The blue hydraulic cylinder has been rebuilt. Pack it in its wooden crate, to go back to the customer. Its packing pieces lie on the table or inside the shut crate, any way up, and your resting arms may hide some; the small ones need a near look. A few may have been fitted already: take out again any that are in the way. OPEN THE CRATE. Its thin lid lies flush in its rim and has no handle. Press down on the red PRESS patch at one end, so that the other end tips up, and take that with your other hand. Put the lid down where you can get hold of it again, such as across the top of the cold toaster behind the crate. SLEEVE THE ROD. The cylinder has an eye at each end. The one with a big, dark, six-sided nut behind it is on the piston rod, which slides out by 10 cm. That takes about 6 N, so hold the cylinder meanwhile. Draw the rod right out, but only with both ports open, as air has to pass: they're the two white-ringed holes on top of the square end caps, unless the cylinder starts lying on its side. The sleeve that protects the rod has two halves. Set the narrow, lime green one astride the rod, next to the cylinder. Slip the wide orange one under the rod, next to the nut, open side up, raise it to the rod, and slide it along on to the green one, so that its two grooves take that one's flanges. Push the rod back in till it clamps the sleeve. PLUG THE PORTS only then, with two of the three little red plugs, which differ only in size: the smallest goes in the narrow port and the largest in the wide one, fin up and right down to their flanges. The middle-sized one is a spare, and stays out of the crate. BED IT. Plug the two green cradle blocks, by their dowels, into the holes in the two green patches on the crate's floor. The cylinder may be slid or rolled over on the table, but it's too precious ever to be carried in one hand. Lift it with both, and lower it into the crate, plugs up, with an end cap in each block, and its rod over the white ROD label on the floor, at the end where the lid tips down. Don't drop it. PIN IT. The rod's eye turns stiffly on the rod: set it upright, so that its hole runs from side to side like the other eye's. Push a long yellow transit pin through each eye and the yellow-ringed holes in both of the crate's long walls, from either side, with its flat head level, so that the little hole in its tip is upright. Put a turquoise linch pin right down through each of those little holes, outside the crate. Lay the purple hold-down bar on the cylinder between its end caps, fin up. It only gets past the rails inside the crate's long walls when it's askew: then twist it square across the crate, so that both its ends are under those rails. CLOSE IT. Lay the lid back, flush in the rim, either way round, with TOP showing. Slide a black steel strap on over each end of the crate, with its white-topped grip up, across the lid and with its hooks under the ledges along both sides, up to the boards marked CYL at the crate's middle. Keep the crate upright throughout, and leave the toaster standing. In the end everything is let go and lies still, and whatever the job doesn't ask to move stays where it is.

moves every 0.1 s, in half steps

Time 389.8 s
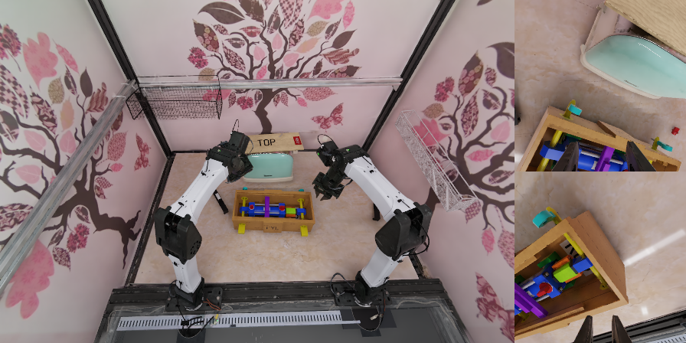C550 R562674359486599503583513446016 L485663388514584553582460540038

R532482462521446481500 L501440558524490437500
R532484462522446480500 L498440556524492437500
R534488463522444480500 L495434556527494437500
R532488464522444480500 L493428555530496436500
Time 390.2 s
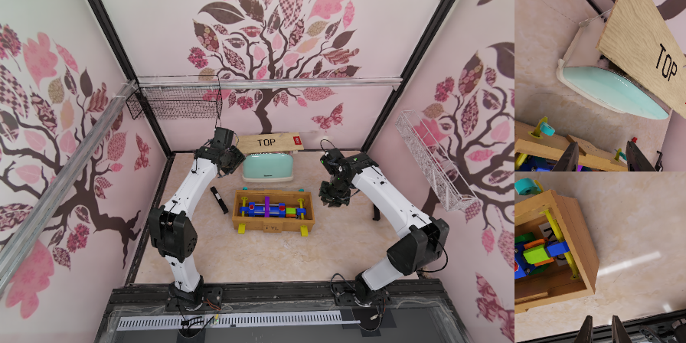C550 R567672350494600507595508470016 L480660398529574561565438544038

R533492470522446480500 L491422548533500436500
R532496472522446480500 L488416545534504437500
R522496487517460486500 L484410538537508440500
R510494503515476492500 L480404533540510440500
